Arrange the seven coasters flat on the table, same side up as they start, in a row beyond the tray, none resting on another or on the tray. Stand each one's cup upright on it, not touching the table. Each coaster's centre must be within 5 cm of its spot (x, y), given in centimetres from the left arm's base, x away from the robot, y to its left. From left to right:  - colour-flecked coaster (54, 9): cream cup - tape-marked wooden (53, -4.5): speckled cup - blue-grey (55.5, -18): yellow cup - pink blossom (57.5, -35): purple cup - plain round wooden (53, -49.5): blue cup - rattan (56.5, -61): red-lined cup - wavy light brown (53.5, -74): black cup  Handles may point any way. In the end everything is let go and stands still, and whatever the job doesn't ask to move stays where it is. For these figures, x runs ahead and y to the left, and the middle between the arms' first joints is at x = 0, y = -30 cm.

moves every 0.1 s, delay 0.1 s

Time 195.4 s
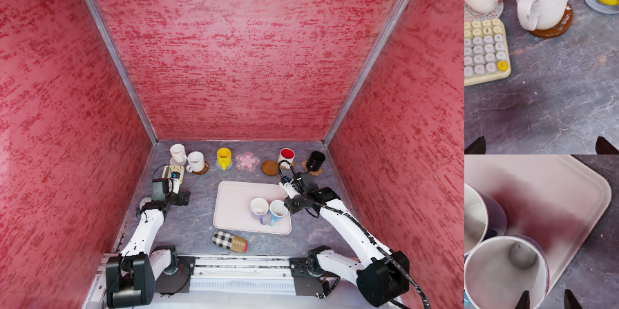C550 R562703347481593532588501548029 L437707365515572567598499479092

R496523511503500501500
R495517513504500501500
R495513512504500501500
R496506510504501501500
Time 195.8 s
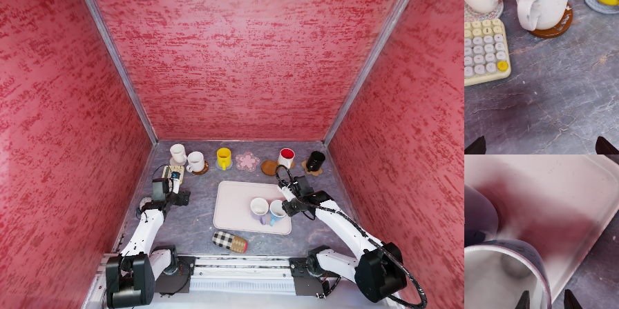C550 R561711348481593531587501548029 L437707365515572567598499479092

R498502507503501501500
R500500505502501501483
R500501503502501500484
R501502502501501500487
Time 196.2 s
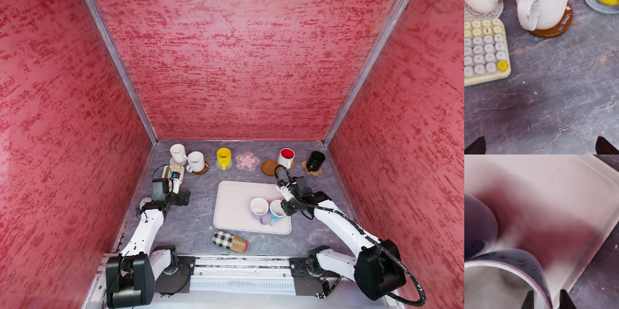C550 R560712350480592533587501549018 L437707365515572567598499479092

R502503501500502500494
R502503501500502499495
R503504500
R503504500500502499493
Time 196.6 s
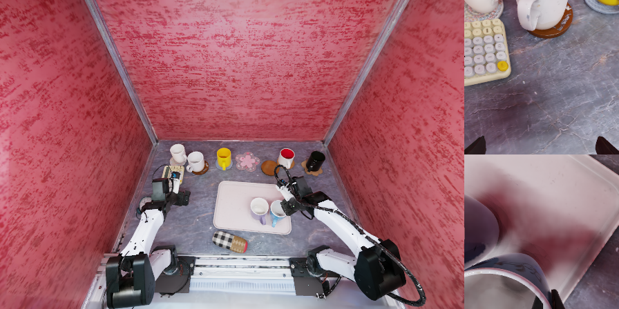C550 R560712350479592534587501549008 L437707365515572567598499479092

R503505500500502499493
R503499501500502499493
R503493500
R503479500
R503465501
R502460503
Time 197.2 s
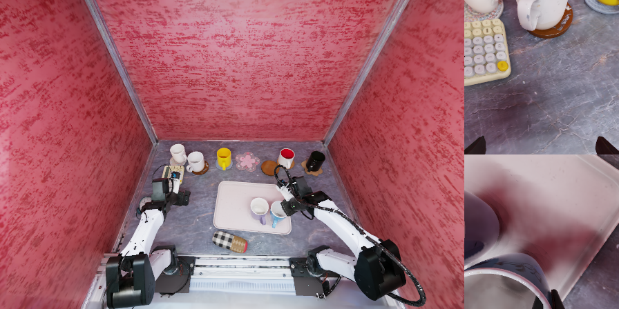C550 R560711349480593531587502549008 L437707365515572567598499479092

R501461507504501501493
R502474504503501500493
R502484502
R502487503503502500493
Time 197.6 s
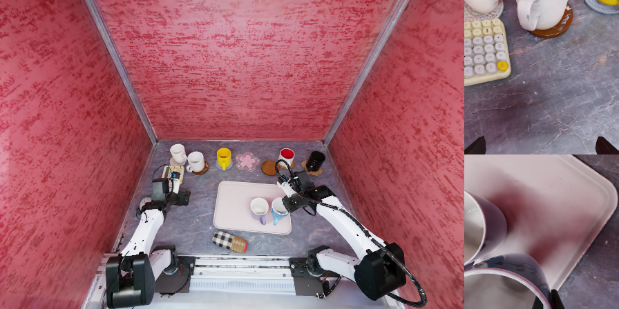C550 R560704349481593531587502549008 L437707365515572567598499479092

R501486506504502501493
R500485508505502501493
R500485509506501501493
R500486509506501501493
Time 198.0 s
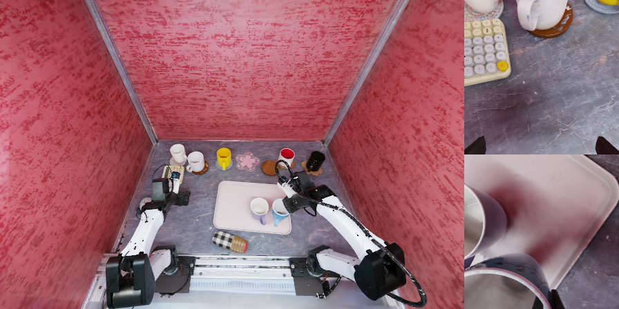C550 R561703348481594530587502549008 L437707365515572567598499479092

R500490506504501501493
R500493504503501501493
R500496503
R500499502
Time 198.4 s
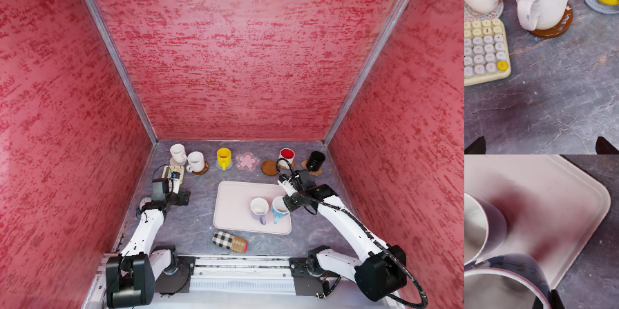C550 R561701350481593533587501549008 L437707365515572567598499479092

hold
hold
hold
hold
hold
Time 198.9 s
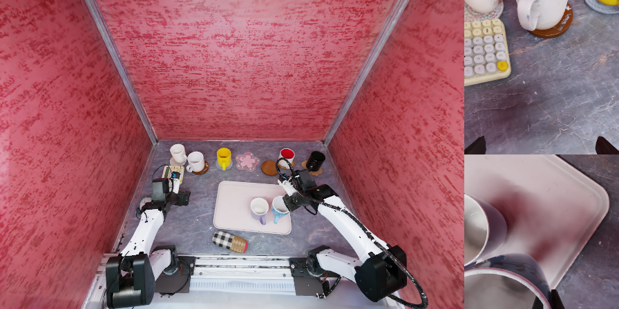C550 R560700350481592533587500549008 L437707365515572567598499479092

hold
hold
hold
R504500506500502500493
R508501513500504500493
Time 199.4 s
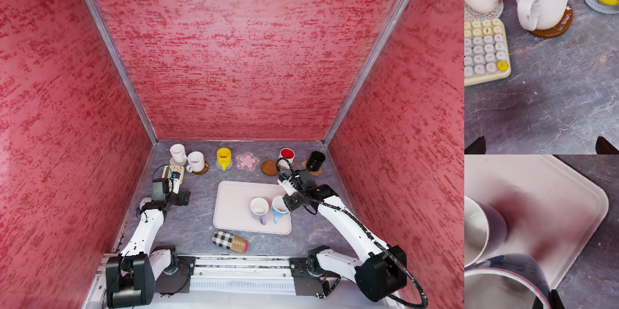C550 R560700350481592534587500549008 L437707365515572567598499479092

R512501527500508500493
R512501538499510500493
R510500540500510500493
R508499543501511501493
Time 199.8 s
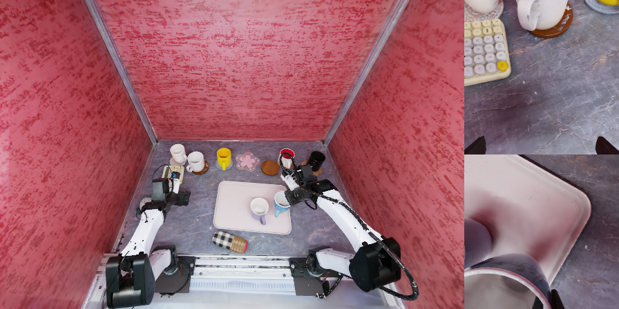C550 R565701358484593535591500541008 L437707365515572567598499479092

R506499543501512501493
R506500544500512500493
R504501546500513500493
R503501546500514500493
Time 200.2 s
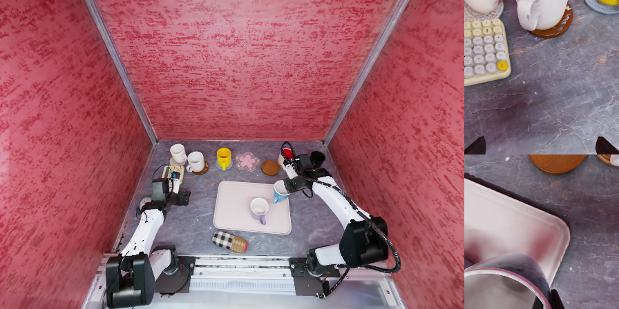C550 R567700372488592537595501530008 L437707365515572567598499479092

R503502545500514500493
R502502545500515500493
R502503545500515500493
R501503543500515499493
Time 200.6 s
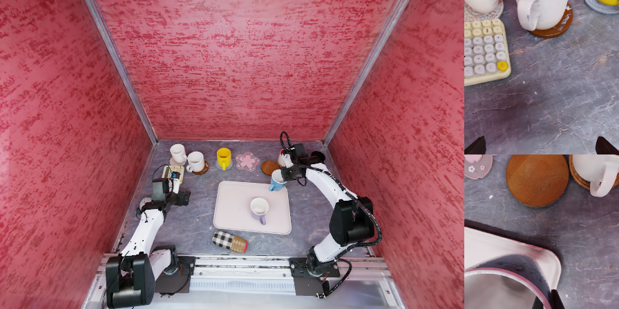C550 R566700387492592538598501517008 L437707365515572567598499479092

R501504543499516499493
R501504542498516499493
R502506540497516499493
R503507538497516499493
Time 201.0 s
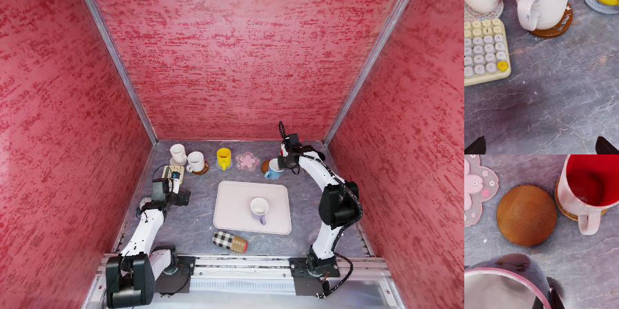C550 R566699403497591541600502503008 L437707365515572567598499479092

R503509536496516498493
R503509533496515498493
R504515526496513498493
R505521519495511498493
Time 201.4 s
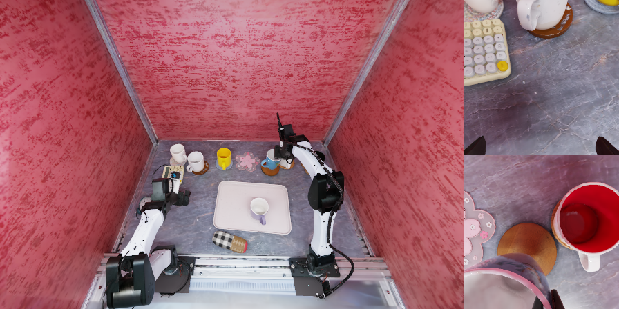C550 R565699418502591543599503489008 L437707365515572567598499479092

R505528507494508497493
R505530501495505497493
R505529497496503497493
R504527497497502497493
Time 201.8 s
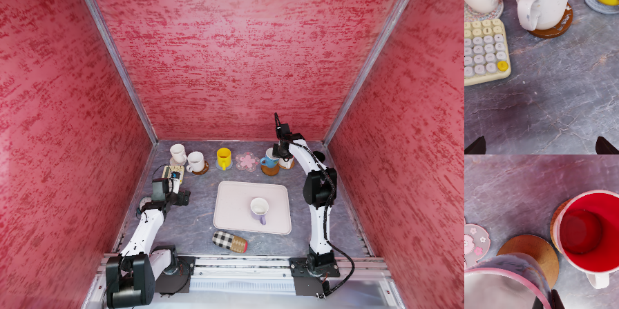C550 R566704421504592540598503483008 L437707365515572567598499479092

R504521499498502498493
R503514501
R503511501
R503511500499501497493
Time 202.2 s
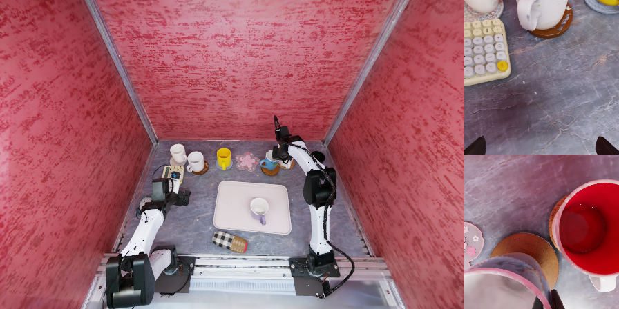C550 R566707421505592539598503482008 L437707365515572567598499479092

R503511499498501497523
R503510498498501497523
R503510497498501497518
R503511494496500497500
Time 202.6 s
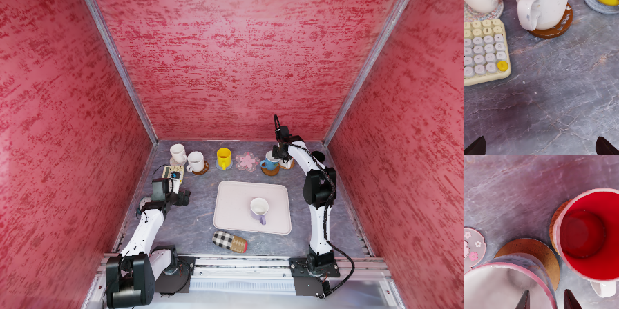C550 R566707423505591541598503481029 L437707365515572567598499479092

R503505492495500497500
R503499491495500498500
R502483486495500498500
R501469480495500498500
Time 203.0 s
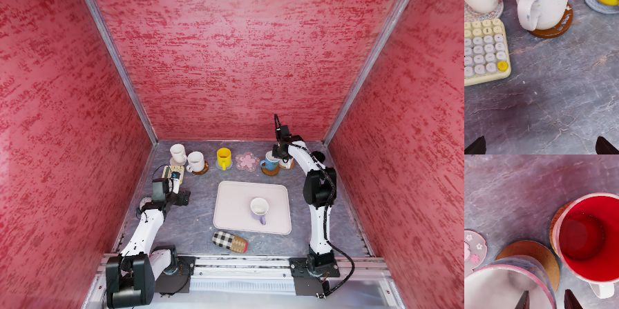C550 R566705423505590542598503481030 L437707365515572567598499479092

R501469477494500497500
R500473474494500497500
R500483476494499497500
R501491479494499497500
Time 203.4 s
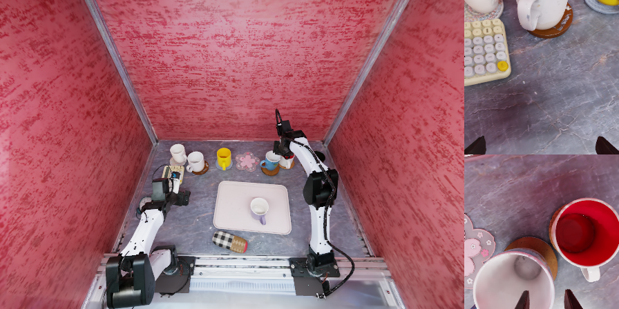C550 R566697421506591542598503480030 L437707365515572567598499479092

R502495484495499498500
R502496487496500498500
R501496488497500498500
R501495489497499498500
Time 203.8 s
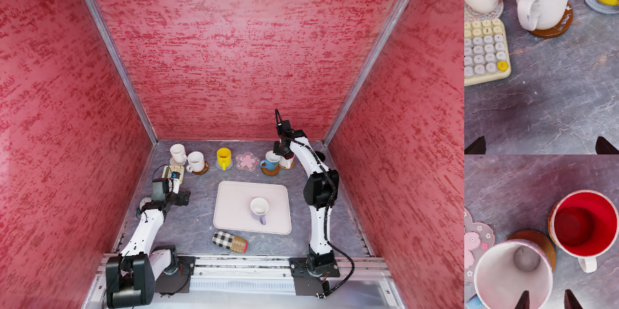C550 R566696419506592540598502480030 L437707365515572567598499479092

R501495491
R500496493
R500498497
hold
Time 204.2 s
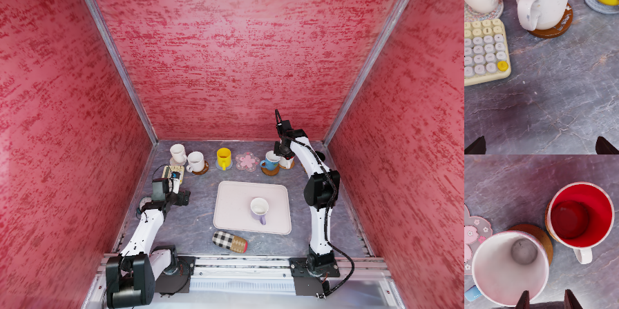C550 R566695417507592538598501480030 L437707365515572567598499479092

hold
hold
hold
R496500494501498500500
R492500487502497500500
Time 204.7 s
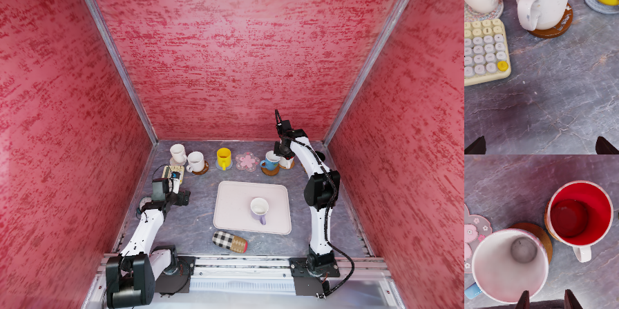C550 R566695416507592538598500480030 L437707365515572567598499479092

R486501475503494500500
R480501469504492500500
R479502469506491500500
R478503470507491500500
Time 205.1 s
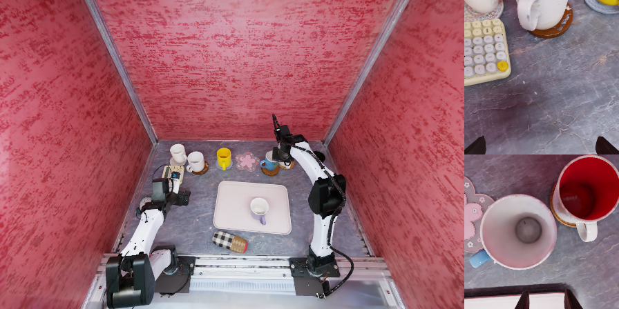C550 R561695406505592539599500487030 L437707365515572567598499479092

R479505471507491500500
R479506471506491500500
R485505483505494500500
R485506482505494501500
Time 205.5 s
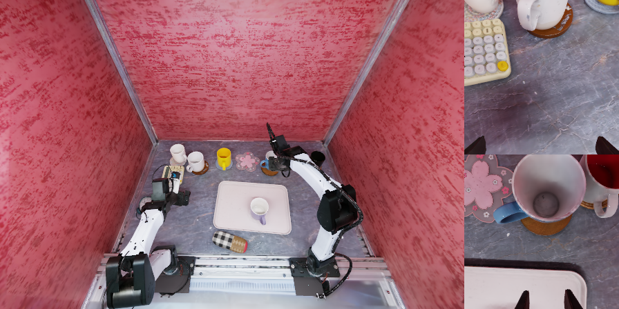C550 R554694394501590544600500497030 L437707365515572567598499479092

R484508478505494501500
R481511467504492500500
R484507477504494500500
R485506479504494501500
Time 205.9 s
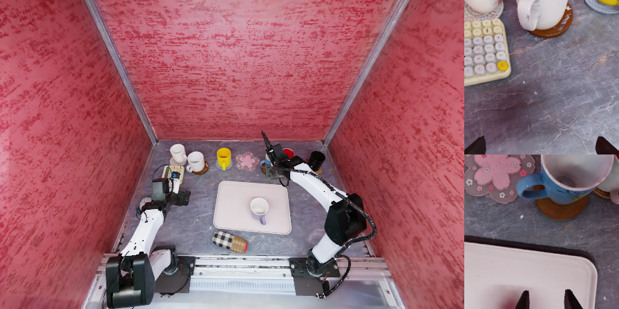C550 R548695384497588547600500506030 L437707365515572567598499479092

R485509477504495501500
R482514467504493501500
R485511476503495501500
R485509478504496502500
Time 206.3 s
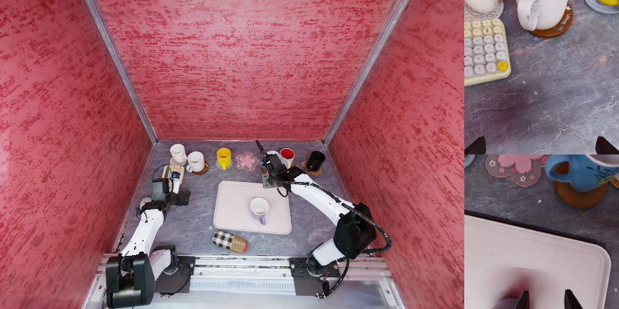C550 R542696374492586550599500516030 L437707365515572567598499479092

R484509478504496502500
R481514467504494501500
R486511477503497501500
R487510478503498502500
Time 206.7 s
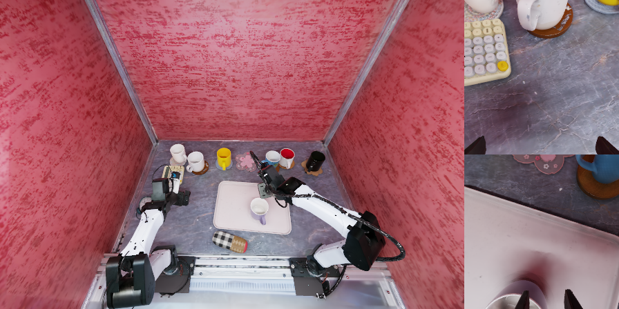C550 R536697364487584552597499525030 L437707365515572567598499479092

R486511477503497502500
R482515467503495502500
R487512476502497502500
R489511481503499502500
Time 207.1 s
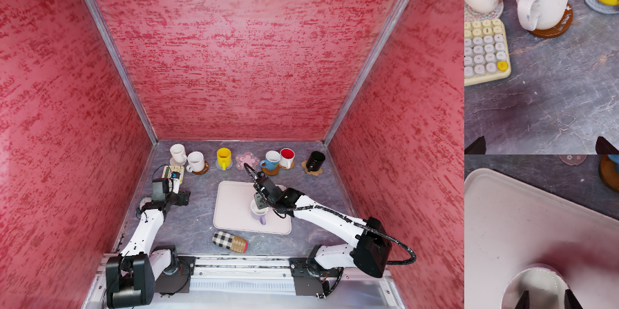C550 R531698354481582554594500533030 L437707365515572567598499479092

R490511484503500502500
R489514481502498501500
R491512483502499501500
R494511488502500501500
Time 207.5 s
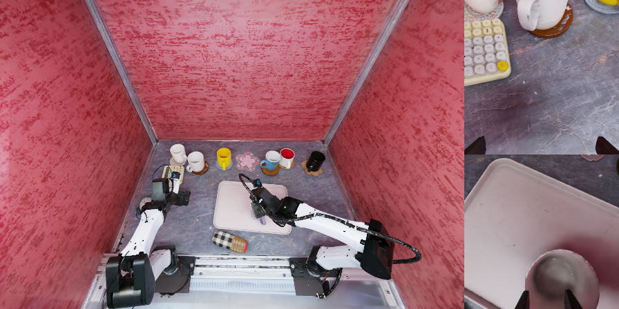C550 R526699347477581555592500539030 L437707365515572567598499479092

R496510491
R497510494501502501500
R498510494501502501500
R498511494500501501500
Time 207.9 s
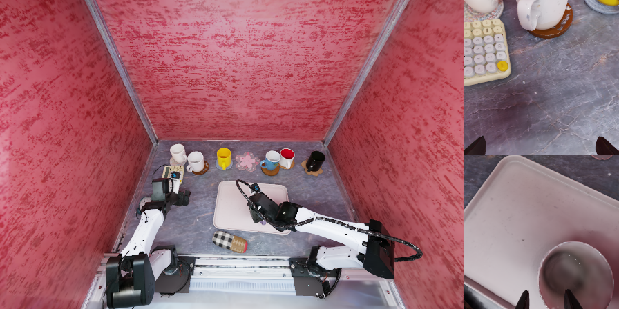C550 R524700343476579556591500541030 L437707365515572567598499479092

R498510494
R498510494500501501500
R498510496
R500510498
